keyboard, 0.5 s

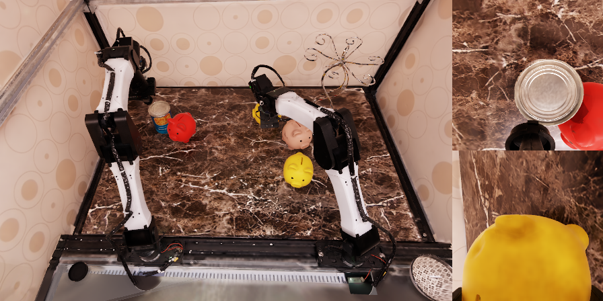R 149 762 707, 16 79 59, 4 59 -80, 90. L -307 656 684, -3 95 32, 100 1 6, 1. Camera 841, -2 82 57, 100 3 0

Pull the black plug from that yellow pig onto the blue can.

R> a1 r39 s7 q1 l1 z5 L> f40 w13 k2 x1
